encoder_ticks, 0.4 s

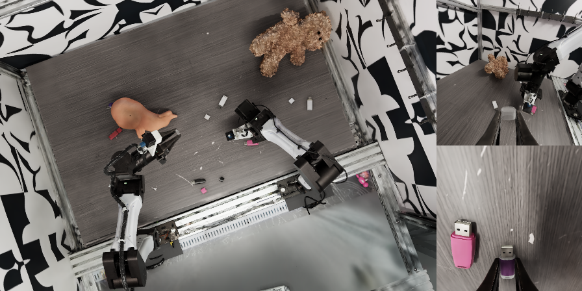R joints 23 96 53 -47 1 -63, 245 -201 13, 0 -1 -100, 100 -7 0, 16. L joints -14 79 42 31 59 -3, 306 69 252, 26 -96 -8, -95 -27 16, 16. Camera 172 -28 1389, 5 -1 -100, -34 -94 0
2308,3143,2656,1513,2054,1336,16,1883,2948,2525,2403,2720,2016,16

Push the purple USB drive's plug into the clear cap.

2299,3102,2712,1499,1992,1407,9,1794,2987,2564,2441,2827,2072,10
